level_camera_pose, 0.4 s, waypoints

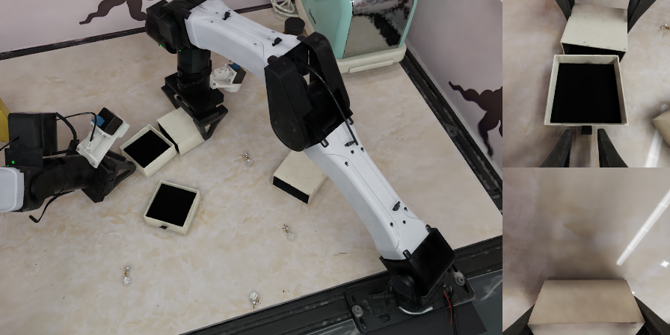R -112 674 529, -10 99 -11, 64 -2 -76, 78. L -235 673 423, 51 66 55, 74 -1 -68, 27. Camera 700, 0 85 53, 100 0 0
R472669382490599489564498424078 L441668356551566555574499432027

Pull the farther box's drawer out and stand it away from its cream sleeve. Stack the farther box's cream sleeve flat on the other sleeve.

R472669382489599490564500423074 L441668356552566555573499432028
